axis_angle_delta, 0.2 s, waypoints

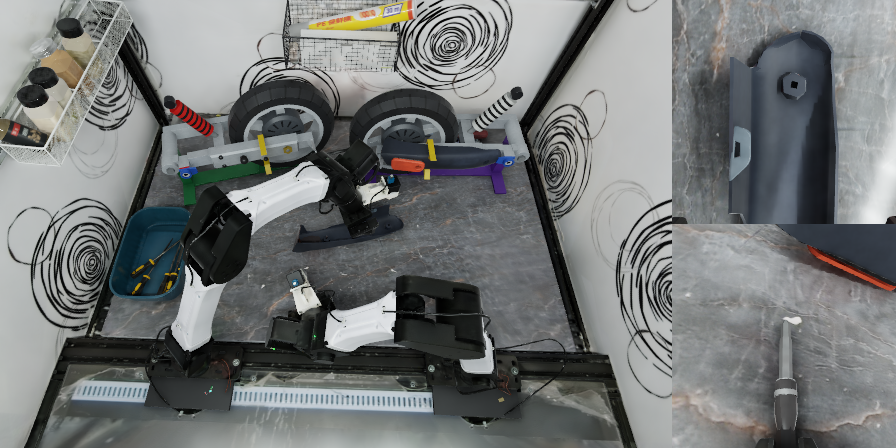R 157 57 22, 77 15 -63, 35 -91 21, 10. L 342 -64 93, 13 -37 -92, -95 -32 0, 87. Camera -130 -11 886, 49 2 -87, 3 -100 0

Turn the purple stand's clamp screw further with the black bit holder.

right position: 0.2 -1.7 3.7; rotation: 0.42 -0.83 0.37 6.5; gripper: 0.0
left position: -0.1 0.1 -0.1; rotation: -0.97 -0.22 -0.08 0.5; gripper: 8.8
